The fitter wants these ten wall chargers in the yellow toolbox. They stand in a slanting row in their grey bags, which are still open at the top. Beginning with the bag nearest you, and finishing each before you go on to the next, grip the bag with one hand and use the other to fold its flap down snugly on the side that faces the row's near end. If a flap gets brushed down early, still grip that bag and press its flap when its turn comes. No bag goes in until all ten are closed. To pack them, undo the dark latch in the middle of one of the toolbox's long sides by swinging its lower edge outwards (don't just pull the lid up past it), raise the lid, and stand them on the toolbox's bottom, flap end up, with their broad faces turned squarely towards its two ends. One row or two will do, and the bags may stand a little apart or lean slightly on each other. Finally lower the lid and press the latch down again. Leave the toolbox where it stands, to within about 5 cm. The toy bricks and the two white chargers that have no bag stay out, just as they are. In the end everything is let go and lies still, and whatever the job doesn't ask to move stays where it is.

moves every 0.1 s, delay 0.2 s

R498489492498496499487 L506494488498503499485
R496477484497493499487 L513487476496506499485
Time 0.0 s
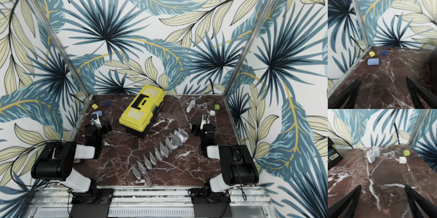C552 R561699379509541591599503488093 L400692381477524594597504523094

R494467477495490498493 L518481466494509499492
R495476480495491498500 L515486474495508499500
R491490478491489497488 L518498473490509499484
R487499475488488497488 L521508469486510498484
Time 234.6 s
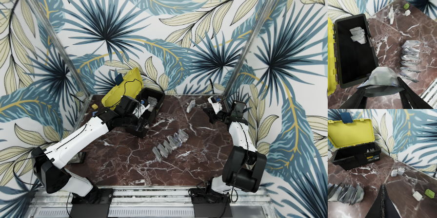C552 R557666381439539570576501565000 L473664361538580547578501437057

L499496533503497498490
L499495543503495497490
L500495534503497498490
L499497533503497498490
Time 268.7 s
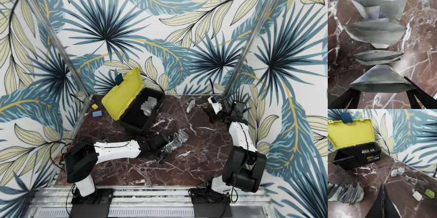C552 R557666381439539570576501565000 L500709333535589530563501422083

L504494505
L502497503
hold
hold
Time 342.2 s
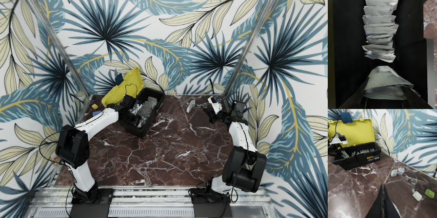C552 R557666381439539570576501565000 L457695381518591538591500458056

L499509502
L499507501
L498506501
L498507500
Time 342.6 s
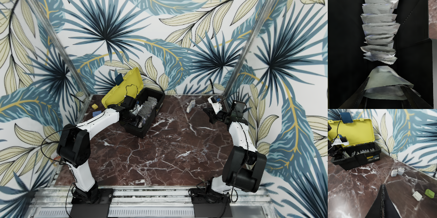C552 R557666381439539570576501565000 L457697382518591539591500458056

L498507500
L498506500
L498504500
L499502500
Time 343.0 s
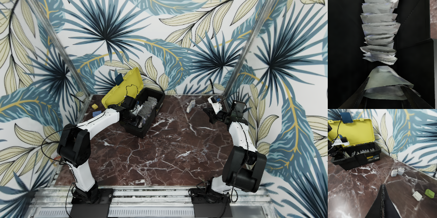C552 R557666381439539570576501565000 L457698382517591538591500458056

hold
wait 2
L502505505
L504509509
L504509509
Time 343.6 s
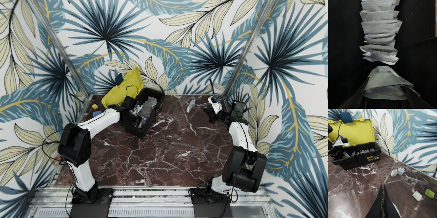C552 R557666381439539570576501565000 L457698382517591538591500458056

L504505510
L503502509
L503503509
L503500508
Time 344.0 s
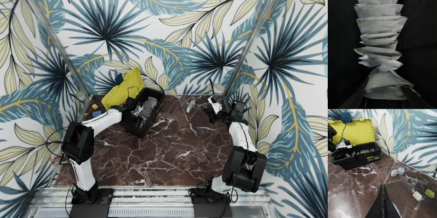C552 R557666381439539570576501565000 L458703384517592536591500458056

L503499508
L503499509
L503499509
L503499509
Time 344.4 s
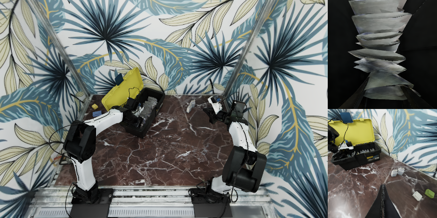C552 R557666381439539570576501565000 L458706385517592536591500458057

L503497509
L503496508
L503496508
L503496508
L503496508
L503496507
L502496505
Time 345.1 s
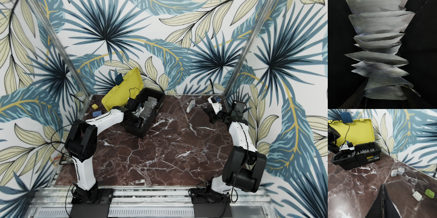C552 R557666381439539570576501565000 L459707386517592536591500458057

L501496503
L501496502
L500497502
hold
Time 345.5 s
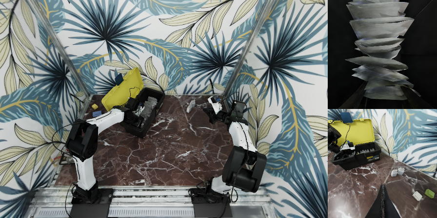C552 R557666381439539570576501565000 L459706387517591537591500458057

hold
hold
L500499500500499500518
L500499500500500500518
L500499499500500500515
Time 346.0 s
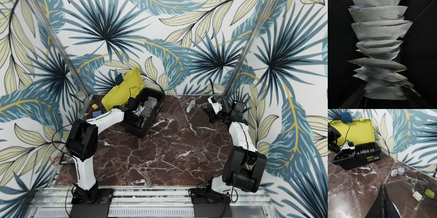C552 R557666381439539570576501565000 L459706387517591538591500458059

hold
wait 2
L499483497
L498466495
L495447490504499497500
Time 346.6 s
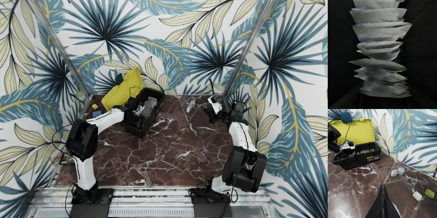C552 R557666381439539570576501565000 L459705387517591538591500458074

L491434484508499495500
L485427475513498491508
L481429469516498489508
L478444467518498488507
